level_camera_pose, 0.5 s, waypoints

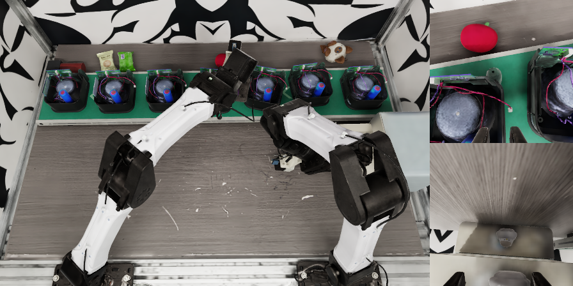R 281 803 308, 72 69 -2, -4 7 100, 50. L 28 756 521, 10 75 65, 98 2 -18, 16. Camera 881, -2 91 41, 100 2 0
R570701327572569498496507600050 L507689380510575565598502482016

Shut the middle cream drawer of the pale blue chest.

R587700330571571502495501600051 L507689380510575565598502482017
